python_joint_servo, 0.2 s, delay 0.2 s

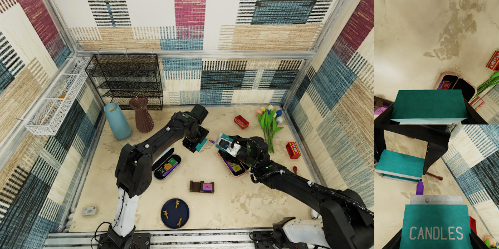R joints 24 75 35 16 -8 -44, 358 -124 159, 77 49 -42, 64 -51 58, 70. L joints -37 119 109 -58 4 -87, 385 -3 134, 24 -28 -93, 71 -61 36, 69. Camera -108 54 875, 63 0 -77, -1 -100 -1
right.servo_j([0.411, 1.305, 0.616, 0.271, -0.144, -0.764])
right.gripper.move(0.070)
left.servo_j([-0.652, 2.082, 1.899, -1.006, 0.072, -1.514])
left.gripper.move(0.069)

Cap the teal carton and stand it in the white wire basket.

right.servo_j([0.485, 1.290, 0.615, 0.260, -0.038, -0.686])
right.gripper.move(0.064)
left.servo_j([-0.671, 1.961, 1.836, -0.820, -0.056, -1.622])
left.gripper.move(0.063)
